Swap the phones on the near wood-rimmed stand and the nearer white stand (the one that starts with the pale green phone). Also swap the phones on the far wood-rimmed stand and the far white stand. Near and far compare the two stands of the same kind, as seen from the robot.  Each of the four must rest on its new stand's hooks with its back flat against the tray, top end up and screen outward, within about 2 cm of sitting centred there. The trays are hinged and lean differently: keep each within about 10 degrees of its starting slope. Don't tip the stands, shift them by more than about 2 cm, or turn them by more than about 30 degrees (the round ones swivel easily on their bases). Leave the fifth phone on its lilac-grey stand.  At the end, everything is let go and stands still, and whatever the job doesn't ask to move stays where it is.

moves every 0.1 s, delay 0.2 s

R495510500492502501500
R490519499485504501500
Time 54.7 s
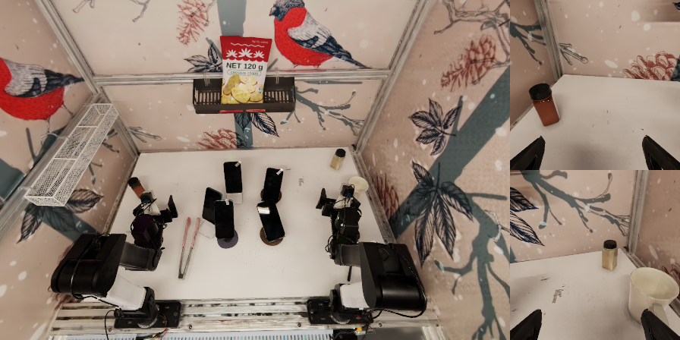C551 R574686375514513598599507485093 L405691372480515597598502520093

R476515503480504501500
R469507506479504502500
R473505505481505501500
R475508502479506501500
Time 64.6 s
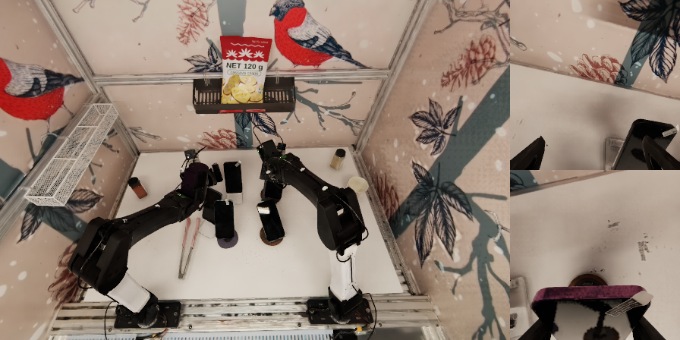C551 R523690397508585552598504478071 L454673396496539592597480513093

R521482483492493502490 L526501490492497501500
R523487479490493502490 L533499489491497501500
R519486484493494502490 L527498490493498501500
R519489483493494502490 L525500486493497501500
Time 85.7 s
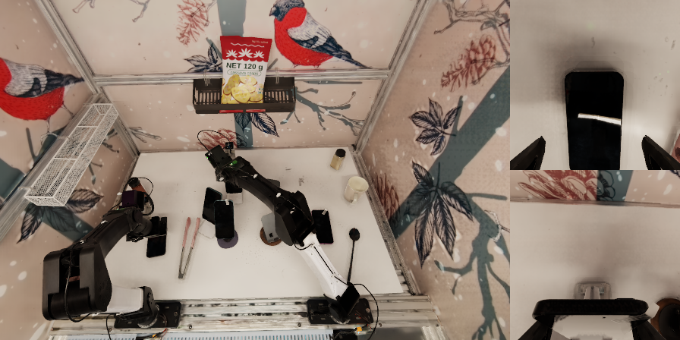C551 R474692405497574567600500505071 L400710347494595529599501517092

R499494502502501501490 L522463504514515500500
R499488504504501502490 L525462504515517500500
R499487505504501502490 L521469504513514500500
R499479506505501503490 L523469503514515499500
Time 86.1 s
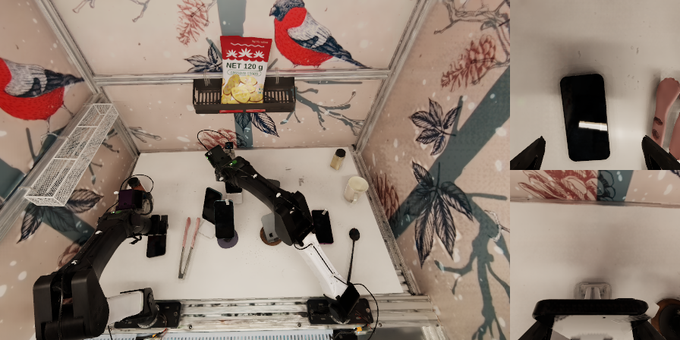C551 R474692405497574567600500504071 L406700348498590543600500504092

R499470506507501504490 L525468503515516499500
R500459506508501506490 L529463504518519499500
R501451505509501507490 L531461504520521499500
R514441498506503509490 L531462506520521499500
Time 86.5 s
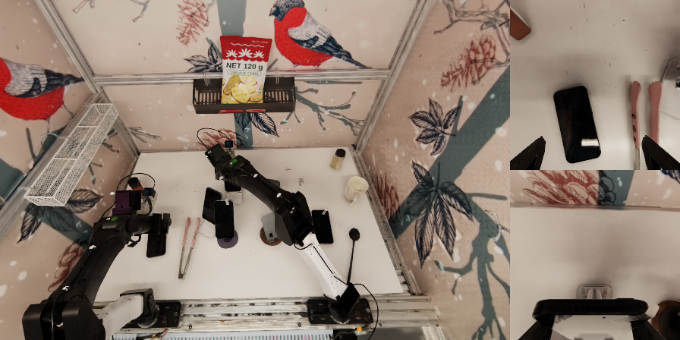C551 R473690406496573568600501504071 L411691348504584554600500491092

R527433490503505510490 L532462509521522499500
R540440485498508509490 L530464511520520499500
R547454482494509508490 L528466512519518499500
R548475480490509505490 L526467512518517500500
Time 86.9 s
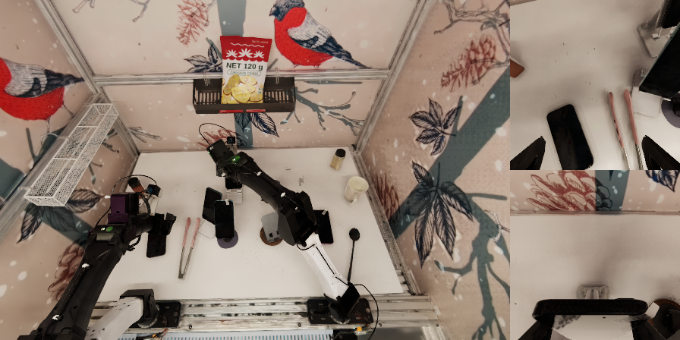C551 R480677404495573568600507500071 L420681350517573566596503472092

R534491482490505503490 L519473510515513500500
R531502481488505501490 L519470510516513499500
R532504480487505501490 L521465510517514499500
R535503479487505502490 L523462509518515499500
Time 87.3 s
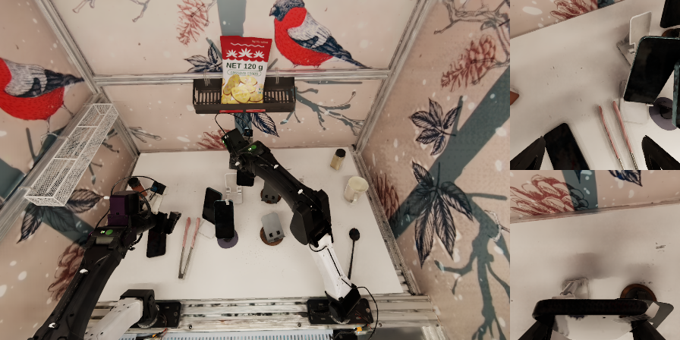C551 R492677402500579562599507491071 L424677351524567570593506462092

R540500479487506502490 L527457508520516499500
R541497481488507502490 L527452508522517499500
R535494483490506502490 L526452508522516499500
R529494482491505502490 L524451507522515499500
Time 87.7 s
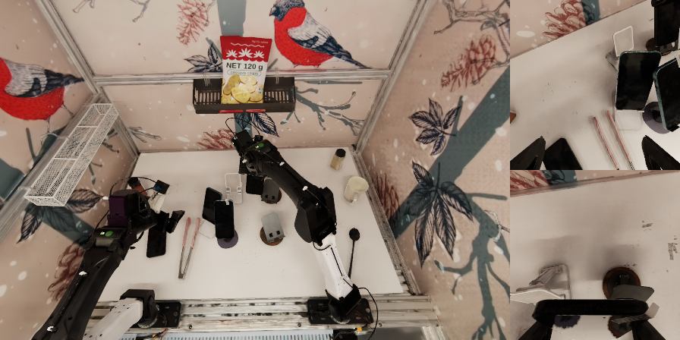C551 R503683398505587549599503484071 L430672352533560573587510452092

R523493482493504502490 L522454505520513499500
R520492483494503502490 L521456504519512499500
R516489485496502503490 L517460503517510499500
R513488488497502503490 L515463503516509499500
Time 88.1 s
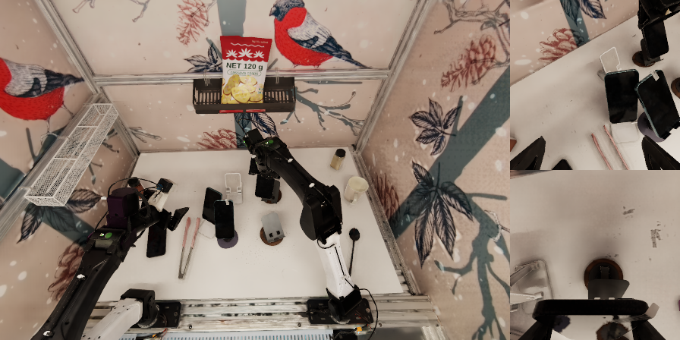C551 R510686396508591540598500479071 L435665353542552575581516444092

R510487489498502502490 L513465503515508499500
R508487490 L514465503514508499500
R507487491 L514465502514508498500
R507487492 L512466502513507498500
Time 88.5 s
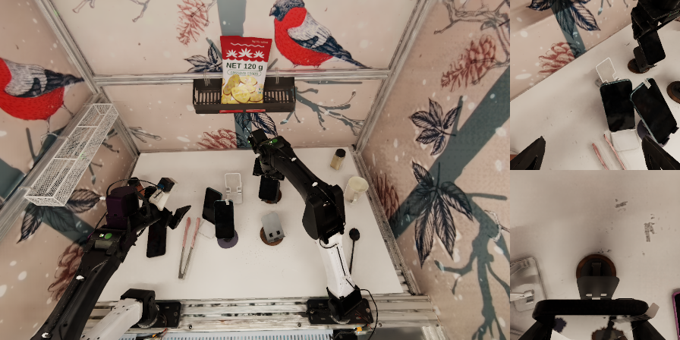C551 R513686395509593537597500478071 L437662354545547575578519441092

R507487492 L511469503513507498500
R505485493 L511469503512507499500
R503484493501501503490 L510471503511506499500
R502483494501501503490 L508473502510504499500
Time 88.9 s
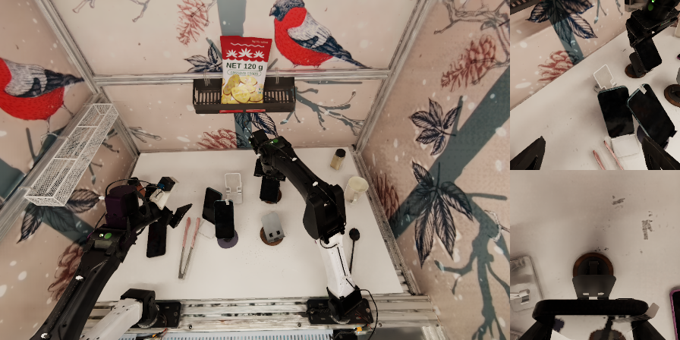C551 R515687394509593535597499477071 L439660354549544576576521439092

R502483494501500503490 L508477502509504499500
R503485495 L507478502508503499500
R502488496 L506478502508503499500
R501496498 L506478502508503498500
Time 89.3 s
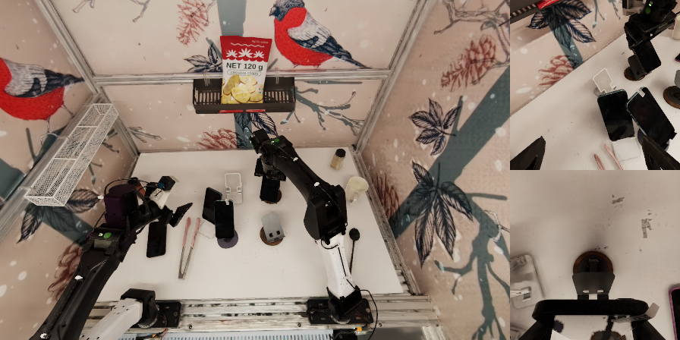C551 R515683393507593537597502477071 L439658354550542576575523438092

R500504498 L505481502508503499500
R500507499 L504487501505502499500
R500507500 L502493500503501499500
R500507500 L501496499
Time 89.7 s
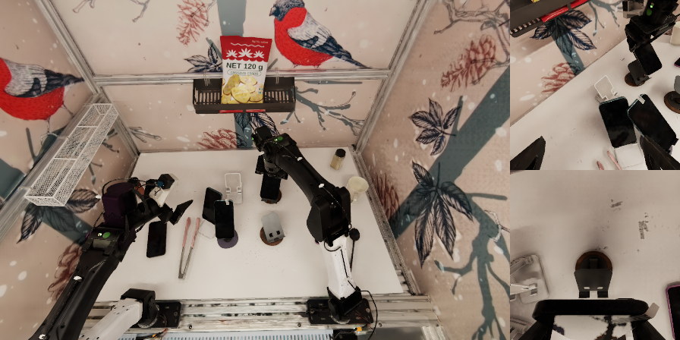C551 R515681393506593537597503477071 L441654355552537577574526438092

R500506500
R499505501
R499504501 L500502499
R499504501 L500503500
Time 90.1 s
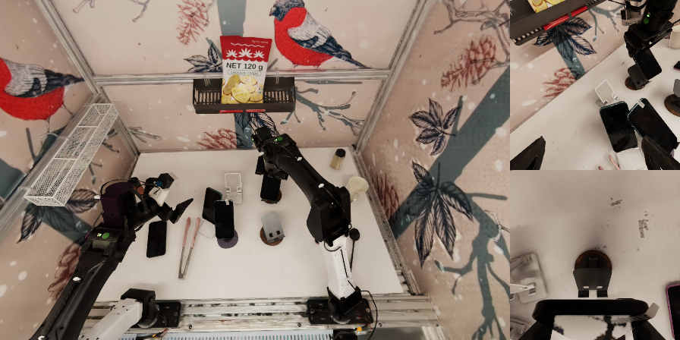C551 R515682392507593537597502477071 L441652355552536577574527438092

R499504501 L499503500
R499504501 L499503500
R499504501 L499503500
R499503501 L499503500
R500502501 L499503500
L499503500
L500503500
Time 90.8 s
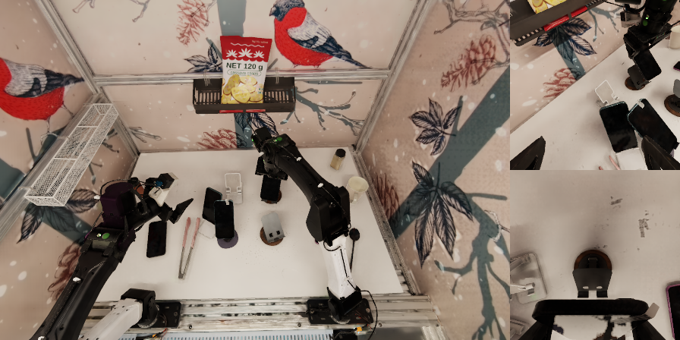C551 R515683393507593536597502477071 L441652355552536577574527438092

L500502500
R500501512505500499490 L500503500
R501504524510500498490 L499503500
R503512529511501497490 L500503500
R505520529510501496490 L500502500
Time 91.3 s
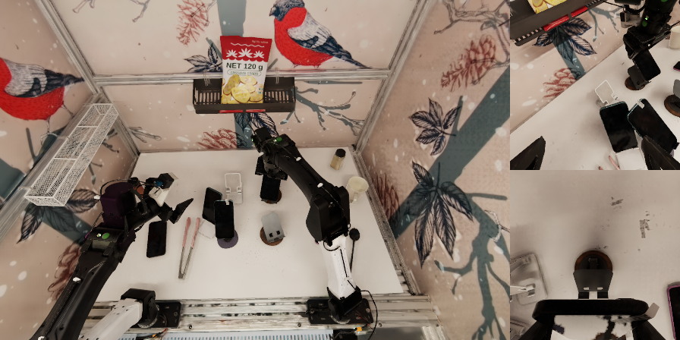C551 R515683394506592538597503477071 L441652355552536577574526438092

R506521524507501497490 L500502500
R506519519506500497490 L499502500
R504515515505500498490 L499502500
R503513513505500499490 L500502500
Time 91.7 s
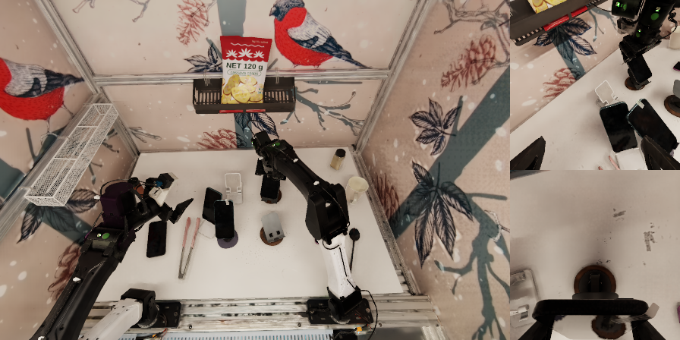C551 R516691400509590543597502476071 L441652355552536577574526438092

R503507511504500499490 L500502499
R503507508503500499490 L500502500
R503507505
R503506503
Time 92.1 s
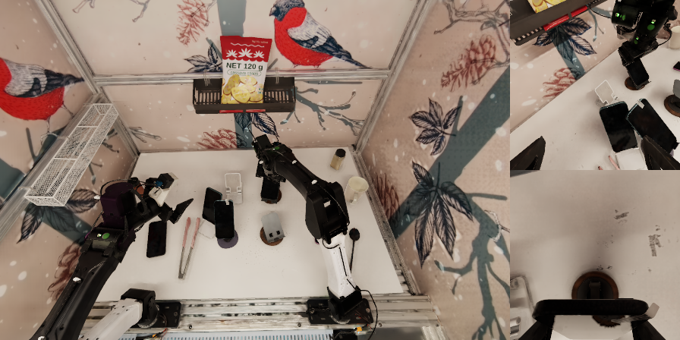C551 R516695402509589544597502476071 L441653355552536577574526438092

R503505501
R501502502502500499490
R501500502
R501499501
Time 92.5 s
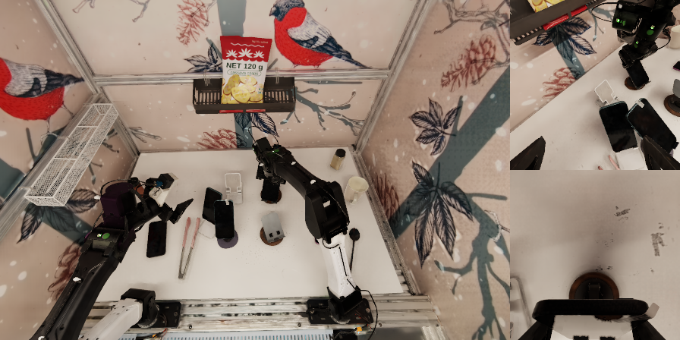C551 R516699401509590543597501476071 L441653355552536577574526438092

R501501499501500499490
R502501499
R502499499
R503499500
